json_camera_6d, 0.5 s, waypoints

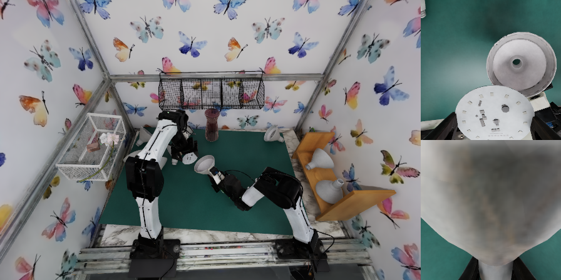R 8 183 952, -58 -39 71, 74 -62 26, 34. L -101 81 841, 28 66 69, 95 -28 -12, 78. Camera 885, 1 -66 -75
{"right": {"position": [0.008, 0.183, 0.952], "rotation": [-0.338, -0.678, -0.652, 0.739, -0.620, 0.261], "gripper": 0.034}, "left": {"position": [-0.101, 0.081, 0.841], "rotation": [-0.109, -0.695, 0.711, 0.954, -0.275, -0.122], "gripper": 0.078}}

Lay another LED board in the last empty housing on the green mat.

{"right": {"position": [-0.028, 0.173, 0.932], "rotation": [-0.220, -0.625, -0.749, 0.767, -0.585, 0.263], "gripper": 0.000}, "left": {"position": [-0.089, 0.073, 0.848], "rotation": [-0.154, -0.693, 0.705, 0.929, -0.345, -0.137], "gripper": 0.067}}
